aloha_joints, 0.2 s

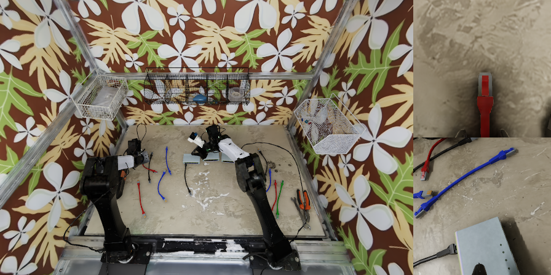R joints 25 147 124 -34 -44 -29, 483 64 66, 3 80 -60, 94 -23 -27, 0. L joints 6 118 65 2 -10 -11, 481 379 14, 58 21 -78, 33 -94 -1, 24. Camera -97 -48 886, 65 4 -76, 4 -100 -2
[0.106, 2.057, 1.137, 0.035, -0.168, -0.196, 0.25, 0.440, 2.572, 2.167, -0.598, -0.772, -0.512, 0.00]

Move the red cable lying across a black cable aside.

[0.109, 2.072, 1.154, 0.055, -0.160, -0.198, 0.26, 0.440, 2.572, 2.167, -0.598, -0.772, -0.512, 0.00]
